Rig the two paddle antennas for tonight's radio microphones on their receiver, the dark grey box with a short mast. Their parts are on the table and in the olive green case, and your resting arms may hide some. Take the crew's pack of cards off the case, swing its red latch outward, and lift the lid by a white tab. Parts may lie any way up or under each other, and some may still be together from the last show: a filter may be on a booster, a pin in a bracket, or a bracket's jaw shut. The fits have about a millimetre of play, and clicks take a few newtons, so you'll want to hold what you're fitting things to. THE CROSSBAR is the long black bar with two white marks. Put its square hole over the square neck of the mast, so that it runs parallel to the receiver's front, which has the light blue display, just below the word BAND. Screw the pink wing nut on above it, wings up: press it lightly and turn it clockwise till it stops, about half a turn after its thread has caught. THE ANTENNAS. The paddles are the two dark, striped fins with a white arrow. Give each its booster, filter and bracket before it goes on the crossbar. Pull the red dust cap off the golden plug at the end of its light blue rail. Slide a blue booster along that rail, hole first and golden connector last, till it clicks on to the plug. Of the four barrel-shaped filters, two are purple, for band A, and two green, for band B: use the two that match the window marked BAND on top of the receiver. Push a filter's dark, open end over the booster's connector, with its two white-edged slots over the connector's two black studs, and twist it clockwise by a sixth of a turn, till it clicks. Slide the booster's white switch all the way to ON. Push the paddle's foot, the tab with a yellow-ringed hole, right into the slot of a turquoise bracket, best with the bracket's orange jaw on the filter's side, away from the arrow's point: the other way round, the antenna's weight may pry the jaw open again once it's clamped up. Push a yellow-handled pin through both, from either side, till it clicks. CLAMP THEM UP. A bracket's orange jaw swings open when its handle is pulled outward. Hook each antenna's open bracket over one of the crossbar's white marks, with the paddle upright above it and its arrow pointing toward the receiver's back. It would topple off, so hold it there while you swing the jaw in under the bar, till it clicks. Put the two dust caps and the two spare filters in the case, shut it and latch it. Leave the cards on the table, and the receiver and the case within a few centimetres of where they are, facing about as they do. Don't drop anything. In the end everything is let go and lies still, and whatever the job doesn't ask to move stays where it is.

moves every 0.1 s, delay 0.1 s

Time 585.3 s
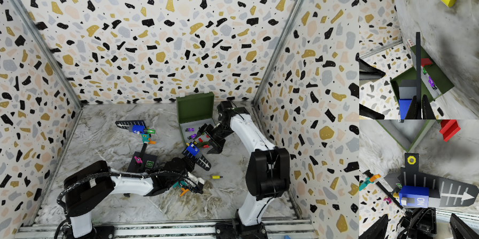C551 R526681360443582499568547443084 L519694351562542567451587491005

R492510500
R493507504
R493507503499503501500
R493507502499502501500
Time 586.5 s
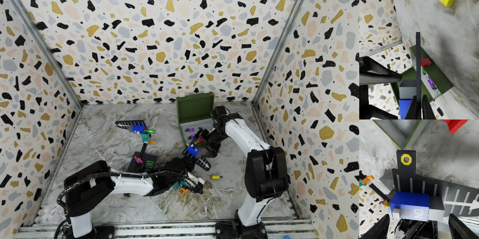C551 R522687359443582498568546443079 L519694350562542567451587491005

R499502501
R499502501
hold
hold
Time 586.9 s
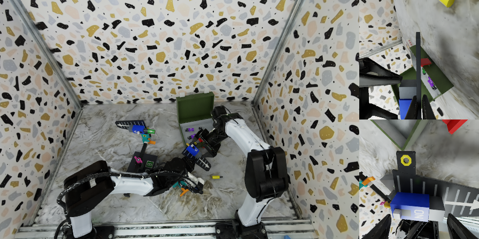C551 R522687359442582498567546442076 L519694350562542567451587491005

R500502500499500501495
R501502499499500501495
R501503498499500500490
R501503498499500500490
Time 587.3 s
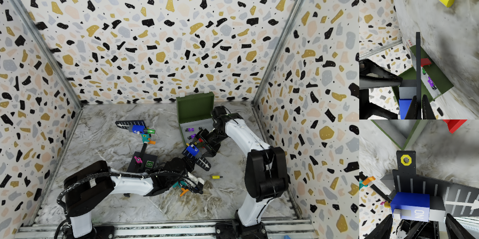C551 R522687359442581498567546441070 L519694350562542567451587491005

R501503498500499500490
R502502498500500500490
R502501498500499500490 L501500498
R501500499500499500490 L502499498
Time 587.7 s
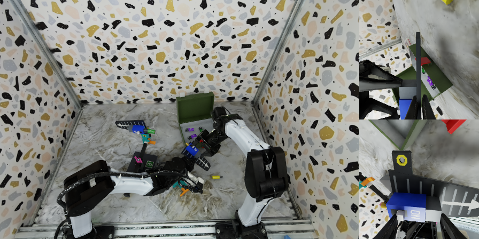C551 R522688359442581498566546441056 L518695351561543567450586490005

R501499499500499500491 L502499498
R500499500500499500495 L502499499
R500499500500499500495 L501499499
R500499500500499500495
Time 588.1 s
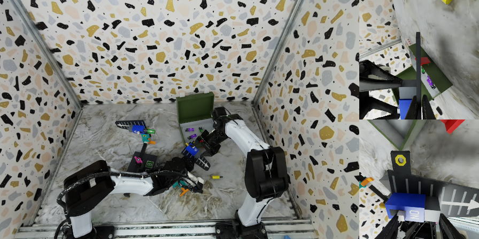C551 R522688359442582498566546441054 L518695351561543567450586490005

R500499500500499500505
hold
hold
hold
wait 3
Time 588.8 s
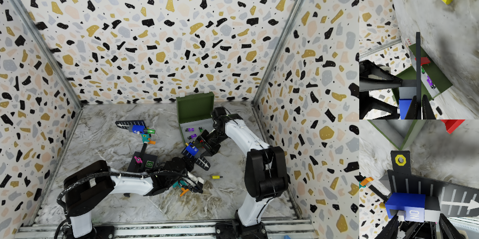C551 R522688359442582498567546441054 L518695351561543567451586490005

hold
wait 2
R500500500501500501516
R500500499501500501516
R500500500500500501511
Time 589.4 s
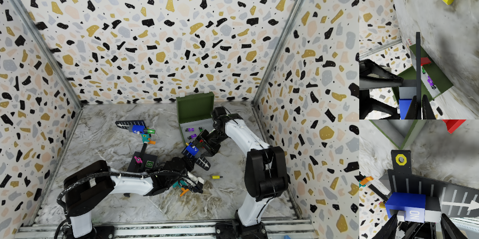C551 R522688359442581497567546442063 L519694351561542567451587490005

L499502500
L498502500
L498502500
L498502500
L499502500
L499502500
L499502500
L499502500
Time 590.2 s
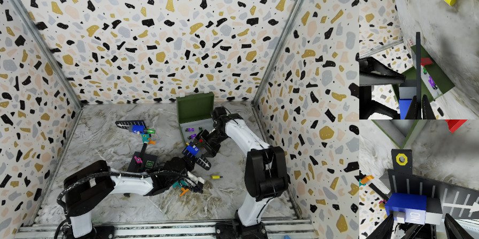C551 R522688359441581497567547442069 L519694351562541567452587491005

L499502500
L499502500
L499502500
hold
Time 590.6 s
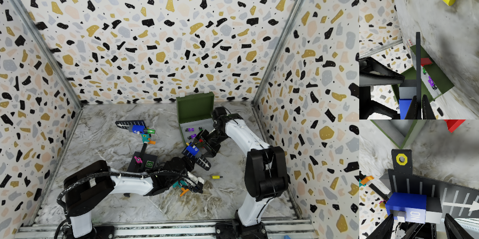C551 R522688358441581497567546442069 L519694351562542567451587491005

hold
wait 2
R506491500
R513482500
R521475507505496497500 L490492495498497496496
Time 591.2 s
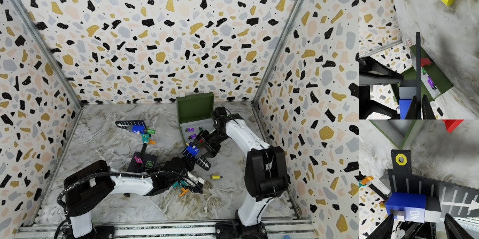C551 R523688358441581497566546441069 L519694351562542567451587490005

R524470514510491494500 L480484491495494492496
R520480517513487491500 L468477486493490488496
R516495516513485489500 L464467484492488483497
R513506512510486488500 L467466486493488482496
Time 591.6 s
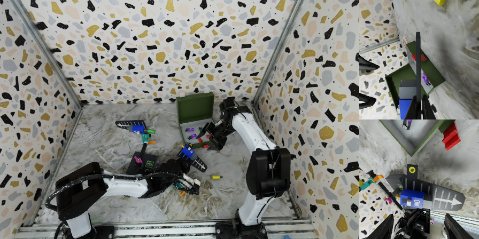C551 R528679364443582502570550449069 L512693348560543567455588484005

R511509515511486487495 L465473486492488482496
R511507521514486486495 L462480485491487483496
R509505521514487488490 L464486486491488485496
R509507526516485487490 L465484486491487482496
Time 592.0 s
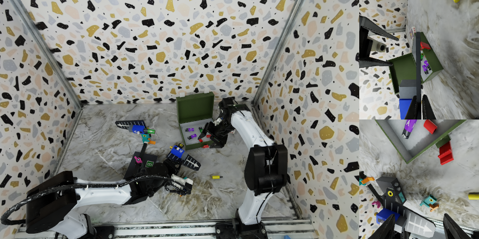C551 R531683367450587503579547461063 L502685343559538571471592474005

R508508530518483485490 L465482487491486479496
R507509535521481484490 L466481488492486476496
R507509536522480483490 L471478491493485474496
R507509538522480483494 L478476494494486472496
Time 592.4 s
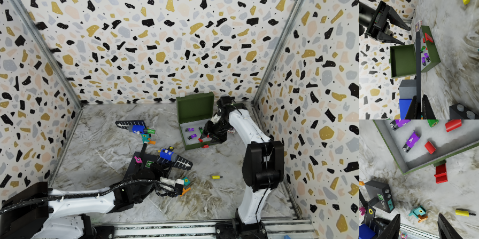C551 R533686373459591508588542478048 L492680338558533575491593465005

R507508539523480483500 L483472496496486471496
R507507541523480483500 L487467497497487469496
R507507541523480483500 L490463499498487467496
R506507541523480482500 L491461499498488466496
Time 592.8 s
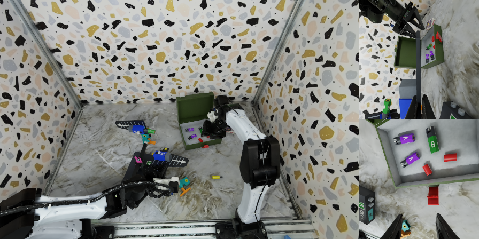C551 R535691381468593517595533501045 L488674336555524580516591462005

R506508541523480482500 L492462499498488466496
R505511542523481482500 L492461499498489466496
R505516542522481481500 L493461499498489466496
R502526541518485483500 L493461499498490467496
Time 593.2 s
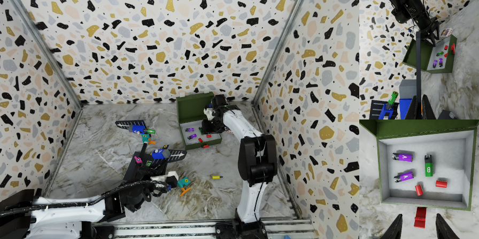C551 R537694391475592530596518523045 L487666335552511585543582463005

R499531540515488486500 L494461498499491467496
R498525532512492489500 L495467499499493473496
R499512523510495492500 L496466499499493472496
R499500516508497494500 L498466499498493471496
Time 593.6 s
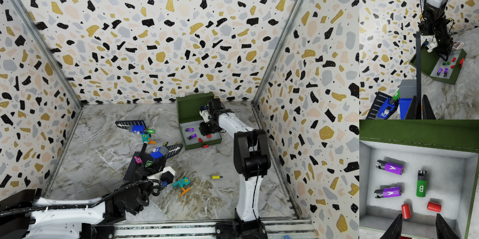C551 R537705399481592535594506535045 L486658334547500588564568466005

R498494513507498496500 L500464497497494468496
R498495510506498496500 L499463497497494466496
R498495509505499496500 L498465497496494466496
R498495509505499496500 L497468498496495466496
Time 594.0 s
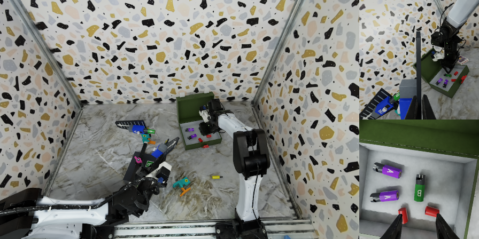C551 R537705400482591538593504537045 L487651333541491591581549469005

R498496507504499497500 L497471498496495467496
R499497506503500498500 L496474498495496467496
R501497505 L497476498495497468496
R501498503 L497477498495497468496
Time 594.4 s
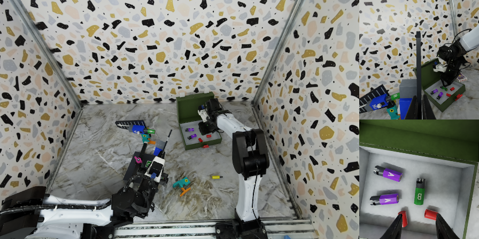C551 R537704401483590540593500538045 L486644332532484593593522472005

R500498502 L498479499495498468496
R499498502 L498482500494498469496
R499498501 L498483502495499469496
R499498501 L499484503495499470496
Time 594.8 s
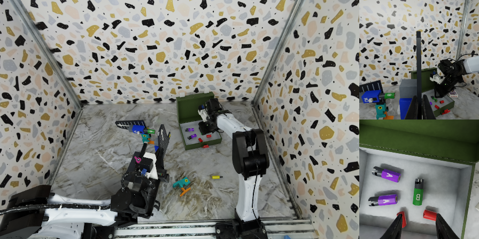C551 R537704402484590541593499537045 L485638332523480595597492475005

L501486504496500471496
L502487506496500471496
L502487509497500471496
L503487511497500472496
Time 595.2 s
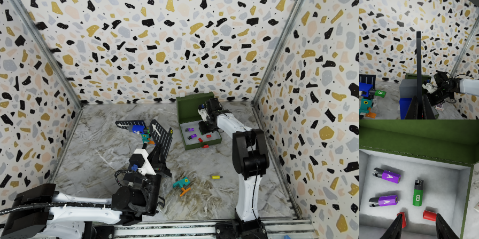C551 R537704402484590541593499537045 L485633333514479597590462478005

L502486515499500472496
L502485519499500473496
L502484524501500473496
L502483527502501474496
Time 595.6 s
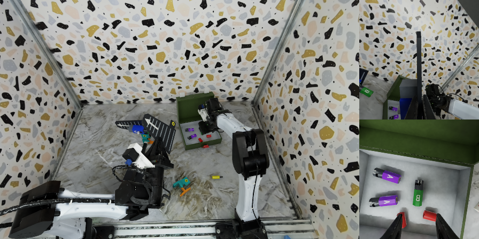C551 R537704402484590541593499538045 L484629338505478597575436481005

L503483531504502475496
L503482533505503475496
L506482533506504478496
L508483529507505482496
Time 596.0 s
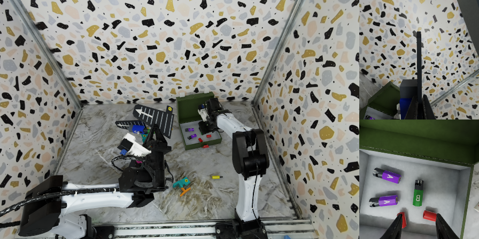C551 R537704402484590541593499538045 L480623347492476597553417483005

L511486525507506487496
L513492516505507494496
L513493514505507496496
L512493513504507497497
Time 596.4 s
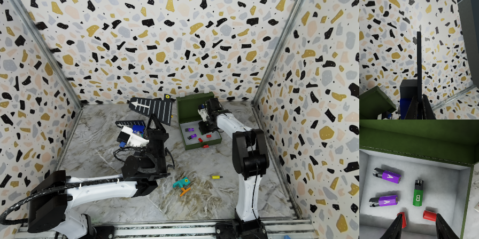C551 R537704402484590541593499538045 L479619354487473595536409479005

L511492514504506498496
L511493513504505499496
L513494512504505500496
L513495512504505501496
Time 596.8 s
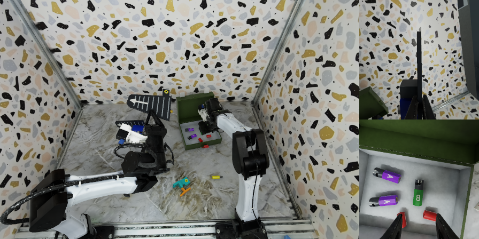C551 R537704402484590541593499538045 L477617357485472595528407477005

L512494512504505501496
L511493511504505501496
L512494509503505502496
L513496507503506504496
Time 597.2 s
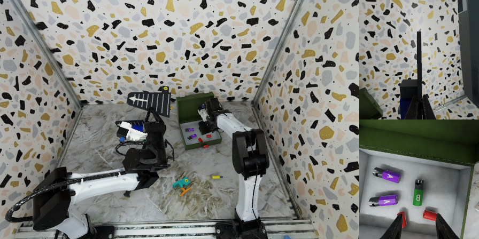C551 R537704402484590541593499538045 L477616360483471594523406475005

L514498505502505505496
L514499505502505506496
L513499505502505507496
L513499505502505507496
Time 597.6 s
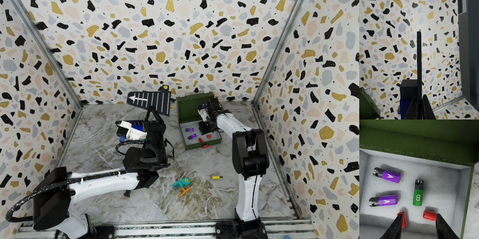C551 R537704402484590541593499538045 L477616360484471594521406474005

L512499504501504506496
L509499502501503504496
L506498501
L502498500
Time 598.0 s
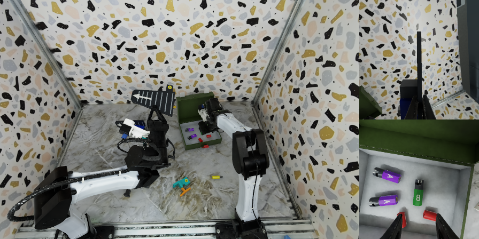C551 R537704402484590541593499538045 L480616361489469594525407473005

hold
L498499499
L498499499
L498499499
L498500499
L498500500
L498500500
L498500499
L498500500
R498508507500506500500 L498500500
R495515513499511500500
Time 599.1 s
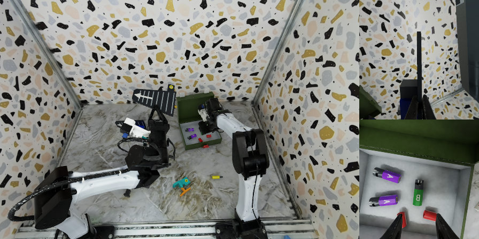C551 R537704402484590541593500537045 L481616361490468594526408472005

R495513512500510500500
R496513512501508500500
R499510511502506500500
R500507512503505500500
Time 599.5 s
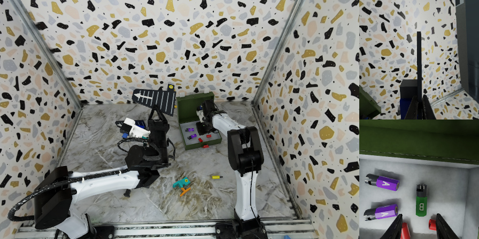C551 R535710404488591539595500530045 L481616361490468594525407472005

R500508511503503500500
R499507510503502500500
R499505510503501500500
R499505509503501500500
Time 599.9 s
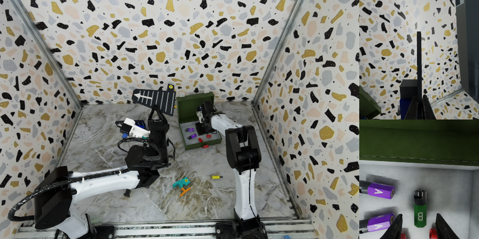C551 R534713406489591540596500527045 L481616361489468594525407472005

R499505508503500500500
R499505507503500500500
R500506507
R500504505
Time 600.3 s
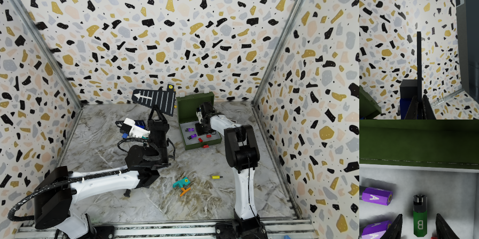C551 R534715407489591540596500527045 L481616361489469594525407472005

R500503504
R500500503
R501500503
R501500502502500500494
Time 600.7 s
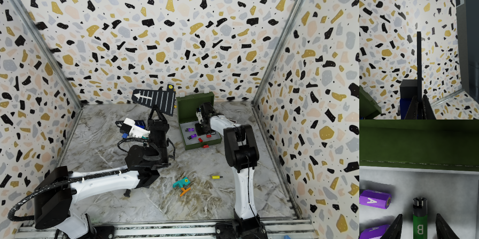C551 R534716408489591541596500527045 L480616361489469594525407472005

R501500502502500500494
R501501501501500500488
R501502499500500500488
R501502498499500500488
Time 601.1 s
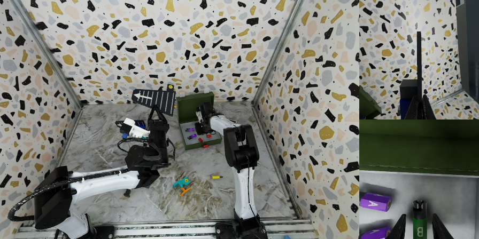C551 R534716409488590542596500527033 L480616361489469594525407472005

R501502498499500499488
R501503498499500499488
R501503498499500500488
R501502498499500500490
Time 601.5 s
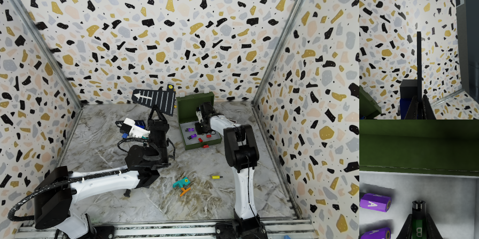C551 R534716409489590543596499527018 L480616361489469594525407472005

R501502497499500500494
R501502497499500500494
R501502497499500500494
R501502497499500500504
